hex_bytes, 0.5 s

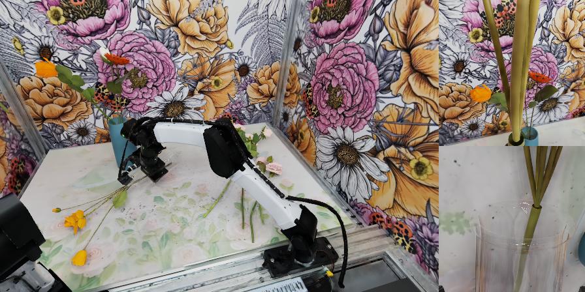R -268 569 642, -29 92 27, -76 -39 51, 90. L -460 56 428, 0 1 100, 100 -1 0, 4. Camera 633, 0 57 82, 100 0 0

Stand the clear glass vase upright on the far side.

8077F08E881C7FA803065800800800800800800FFF
